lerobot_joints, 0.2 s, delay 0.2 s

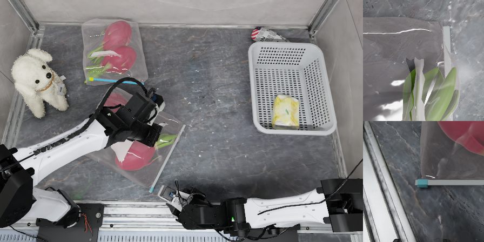R joints 94 68 19 3 22 18, 46 -12 55, 33 67 -67, 90 -43 2, 35. L joints -43 88 56 -34 7 -19, 245 48 87, 21 -38 -90, -46 -85 25, 2. Camera -49 -31 909, 38 0 -92, 1 -100 1
{"right_j1.pos": 93.6, "right_j2.pos": 67.8, "right_j3.pos": 18.7, "right_j4.pos": 3.3, "right_j5.pos": 21.7, "right_j6.pos": 18.2, "right_grip.pos": 38, "left_j1.pos": -42.9, "left_j2.pos": 87.7, "left_j3.pos": 55.9, "left_j4.pos": -33.5, "left_j5.pos": 7.3, "left_j6.pos": -19.0, "left_grip.pos": 2}

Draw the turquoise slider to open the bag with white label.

{"right_j1.pos": 93.1, "right_j2.pos": 66.5, "right_j3.pos": 17.8, "right_j4.pos": 5.0, "right_j5.pos": 21.3, "right_j6.pos": 17.7, "right_grip.pos": 37, "left_j1.pos": -42.9, "left_j2.pos": 87.7, "left_j3.pos": 55.9, "left_j4.pos": -33.5, "left_j5.pos": 7.3, "left_j6.pos": -19.0, "left_grip.pos": 0}
